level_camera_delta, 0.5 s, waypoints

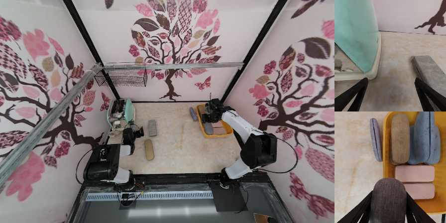R 313 655 458, -2 92 40, 100 0 5, 60. L -267 730 426, -4 43 90, 100 -4 6, 94. Camera 801, 0 77 64, 100 1 0

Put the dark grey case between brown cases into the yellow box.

R544498527502490500459 L500500500500500500500
